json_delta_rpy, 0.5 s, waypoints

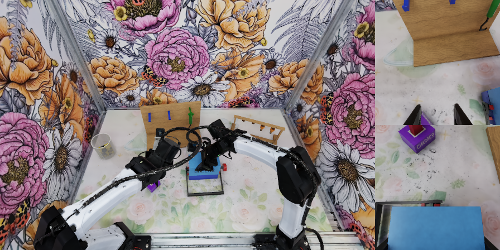R 309 17 109, -3 65 -76, 100 5 1, 76. L 298 169 199, 76 7 -64, 2 -100 -9, 34. Camera -134 67 880, 65 -1 -76, -1 -100 0

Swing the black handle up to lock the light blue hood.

{"right": {"position": {"x": -0.5, "y": -0.2, "z": -1.7}, "rotation": {"roll": -0.2, "pitch": 0.5, "yaw": 0.0}, "grip": 1.00}, "left": {"position": {"x": 0.0, "y": -0.1, "z": -0.2}, "grip": 0.36}}
